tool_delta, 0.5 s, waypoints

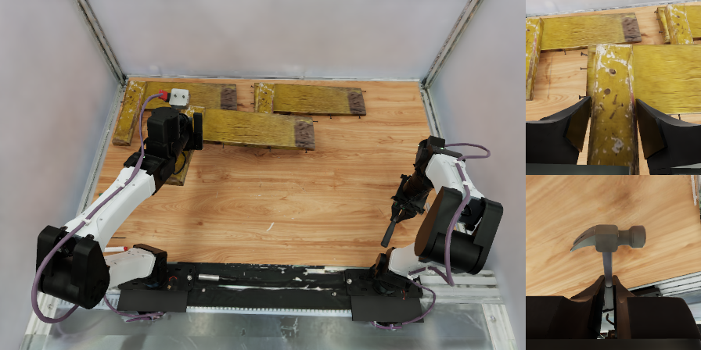R 374 879 346, -1 100 -2, 86 0 -51, 10. L -213 741 548, 8 43 90, 99 4 -10, 58. Camera 934, -1 88 48, 100 1 0

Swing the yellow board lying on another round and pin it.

R509437500499500460490 L435458459482501505459
